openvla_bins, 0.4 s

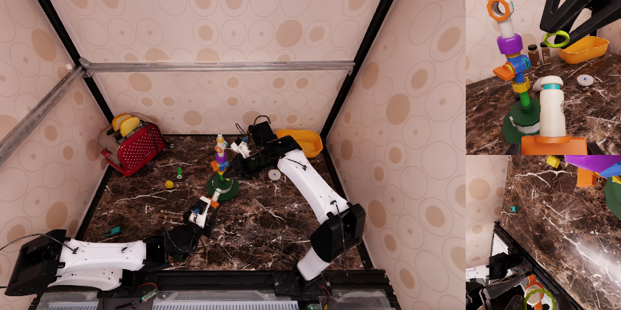R -13 72 732, -76 41 51, 64 27 72, 23. L -74 173 727, 45 -59 67, 88 42 -22, 45. Camera 878, 1 -64 -77

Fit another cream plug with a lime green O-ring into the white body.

123 137 129 128 127 127 55 128 128 128 128 128 128 98
